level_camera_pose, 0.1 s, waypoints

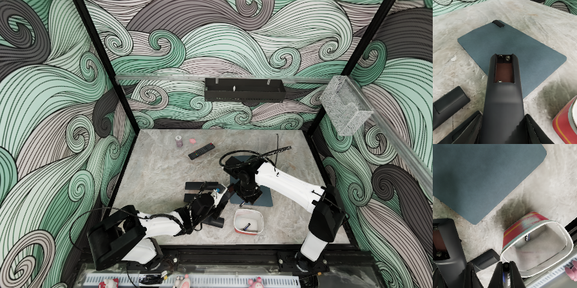R 141 759 329, 8 100 -2, 69 -7 -72, 9. L 39 812 351, 60 51 62, 72 0 -69, 44. Camera 901, 1 77 64, 100 -2 0
R535690332508600498569493428009 L510703338560551562572500431044

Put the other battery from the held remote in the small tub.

R537691322507600499568494427003 L510703338559551562572500431000
